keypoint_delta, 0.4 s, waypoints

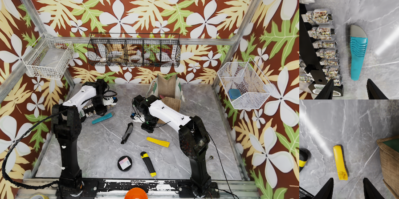R 12 777 411, 7 100 5, 40 -7 91, 45. L -315 811 550, -12 99 5, 48 10 -87, 50. Camera 886, 0 78 63, 100 0 0

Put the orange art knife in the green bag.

R493524494519494473514502485 L500500500503501496499500504
